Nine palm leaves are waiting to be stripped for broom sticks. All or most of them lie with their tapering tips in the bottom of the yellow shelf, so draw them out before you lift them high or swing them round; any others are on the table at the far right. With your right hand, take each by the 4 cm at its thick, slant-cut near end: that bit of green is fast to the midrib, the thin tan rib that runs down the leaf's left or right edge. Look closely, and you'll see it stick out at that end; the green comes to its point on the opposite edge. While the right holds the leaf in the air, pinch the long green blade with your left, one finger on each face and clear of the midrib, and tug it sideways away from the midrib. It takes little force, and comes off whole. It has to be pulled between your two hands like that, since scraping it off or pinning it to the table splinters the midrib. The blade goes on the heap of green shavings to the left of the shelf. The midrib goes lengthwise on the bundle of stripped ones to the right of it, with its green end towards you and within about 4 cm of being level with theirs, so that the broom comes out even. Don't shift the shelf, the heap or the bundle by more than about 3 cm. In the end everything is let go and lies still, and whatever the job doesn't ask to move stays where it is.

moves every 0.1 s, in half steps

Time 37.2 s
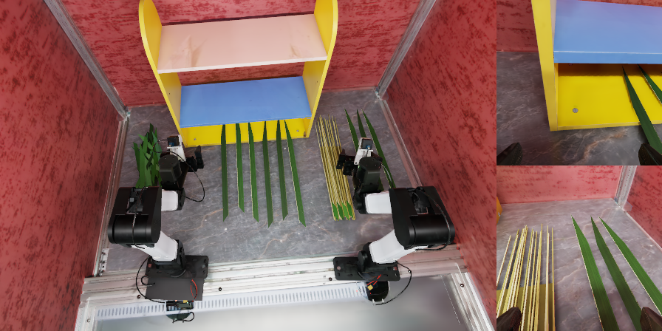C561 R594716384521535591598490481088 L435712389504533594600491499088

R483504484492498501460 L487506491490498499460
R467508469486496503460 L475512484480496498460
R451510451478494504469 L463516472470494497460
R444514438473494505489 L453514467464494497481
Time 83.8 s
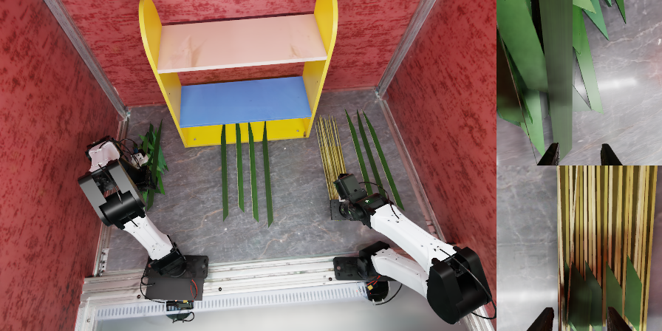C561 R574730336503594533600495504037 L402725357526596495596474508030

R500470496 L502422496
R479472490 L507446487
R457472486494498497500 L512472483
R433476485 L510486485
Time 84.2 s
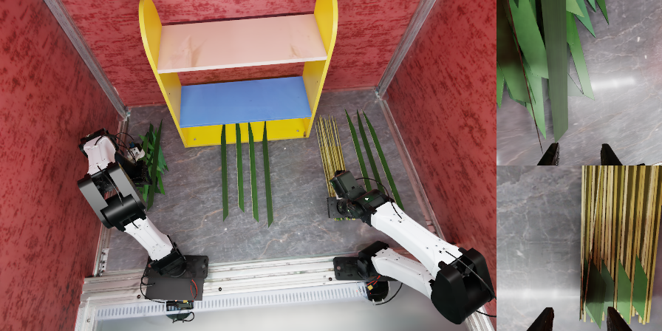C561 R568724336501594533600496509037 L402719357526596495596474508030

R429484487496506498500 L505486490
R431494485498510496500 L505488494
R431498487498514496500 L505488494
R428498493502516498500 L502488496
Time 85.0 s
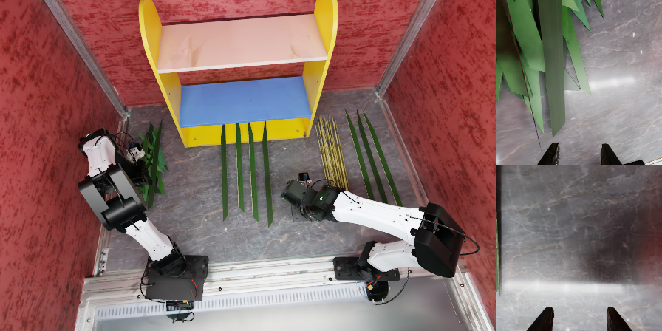C561 R541722332501595530599495512037 L403717356526596495596475508030

R426502495504514498500
R426504495504512498500
R430504493504512496500
R456506498504512496500
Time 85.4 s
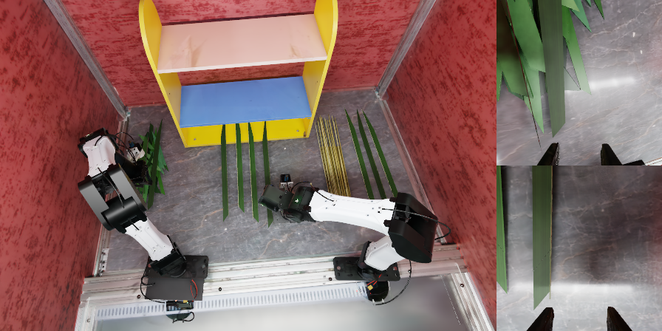C561 R525722331500595530599496510037 L403717356526596495596475508030

R468512497505510494500
R480516498505510494500
R476520498505508494500
R480518498505506494500
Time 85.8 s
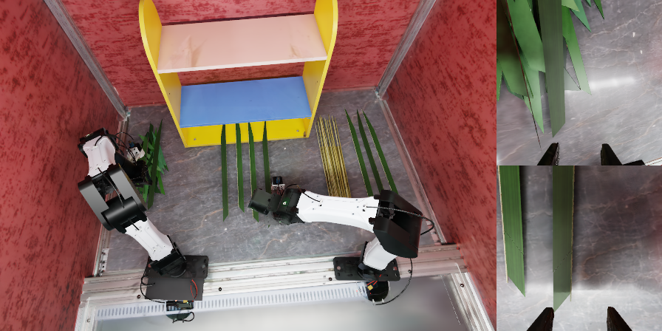C561 R520724330502595530600495509037 L403717356526596495596475508030

R482514500504506496500
R486510503504506496500
R488510503506506497500
R488512501506506497500
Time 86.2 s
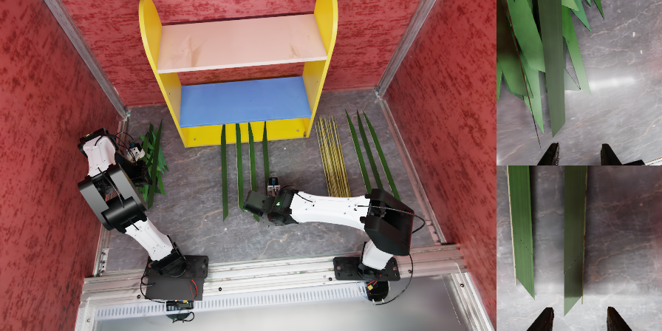C561 R516725330502595530600495508037 L403717356526596495596475508030

R488512501504504496500
R488512503504504496500
R494508503504504496500
R498508502504504496500
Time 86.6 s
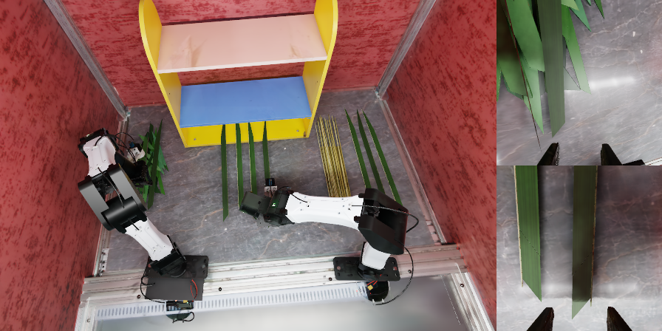C561 R514726330503595530600495508037 L403717356526596495596474508030

R502506502504504496500
R504506502504504496500
R504506502504504496500
R504506502504504496500
R504506502504504496500
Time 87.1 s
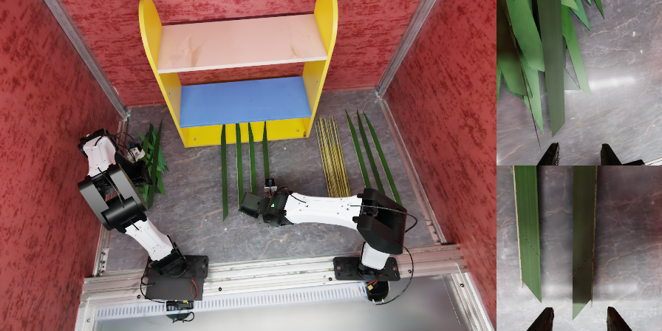C561 R514727330503595530600494507037 L403717356526596495596474508030

R504504502
hold
hold
hold
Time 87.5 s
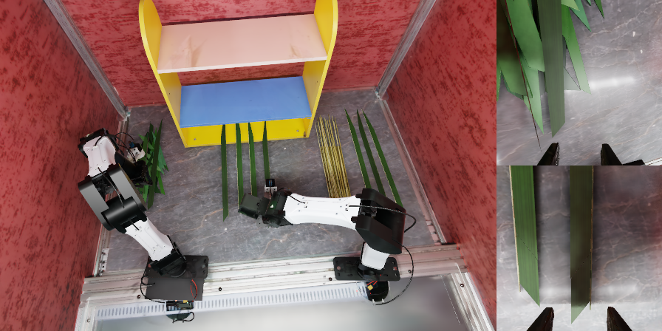C561 R515727330505595532600493506037 L403717356526596495596474508030

hold
hold
R500526500 L529498495501496494500
R498546504 L553496489503492490500
R498552504 L555494489503492488500
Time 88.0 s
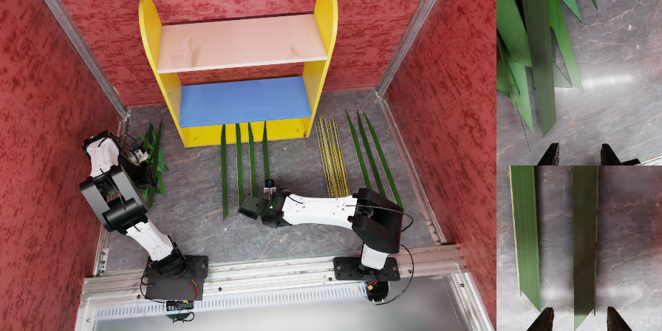C561 R514730330504595532600493506037 L407718354528596493596473510030

R502542502 L553486495507488489500
R502522500 L546486500509488489500
R502514500 L546490498507488489500
R506512499 L542490502507490489500
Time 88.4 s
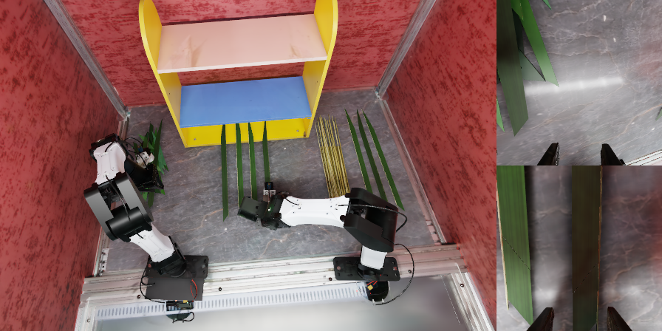C561 R514734331504595532600493506037 L414717352531595496594469513030

R508512499 L534490505507490491500
R508512497 L528492505507492491500
R508512497 L526492505507494491500
R510512497 L526492505505494492500
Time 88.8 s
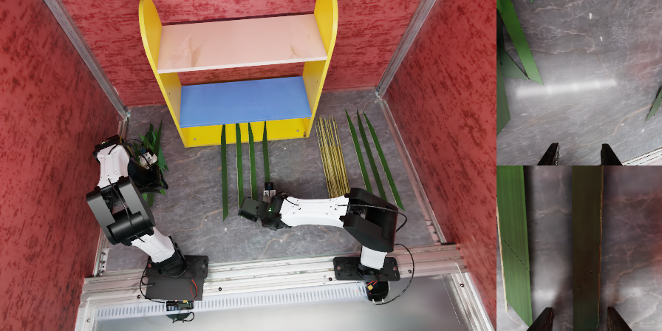C561 R514734331504595532600494506037 L417717351534594498593467516030

R510512497 L526492505505494492500
R510512497 L524492504505494492500
R508512497 L518492504505496492500
R508510497 L512494505505496494500
